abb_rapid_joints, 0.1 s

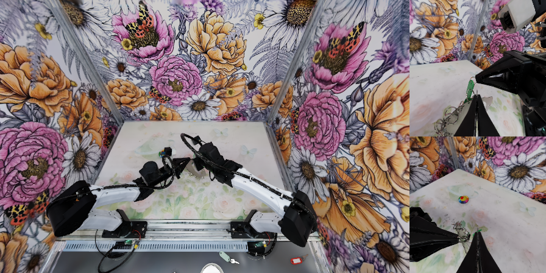R joints 47 72 55 -15 9 6, 286 -37 230, 70 50 -52, 59 -81 1, 1. L joints -44 78 25 52 10 -20, 263 5 213, 58 -81 -2, -76 -55 34, 2. Camera -149 -83 875, 65 1 -76, 0 -100 0
T_ROB_R: MoveAbsJ [46.7,71.6,54.8,-15.4,9.1,5.7], vmax, fine, tool0;
T_ROB_R: g_MoveTo 1.5;
T_ROB_L: MoveAbsJ [-44.0,77.8,24.8,52.3,10.5,-20.0], vmax, fine, tool0;
T_ROB_L: g_MoveTo 1.8;

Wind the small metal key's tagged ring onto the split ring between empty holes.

T_ROB_R: MoveAbsJ [47.5,71.5,54.6,-15.4,9.7,6.0], vmax, fine, tool0;
T_ROB_R: g_MoveTo 0.0;
T_ROB_L: g_MoveTo 0.0;
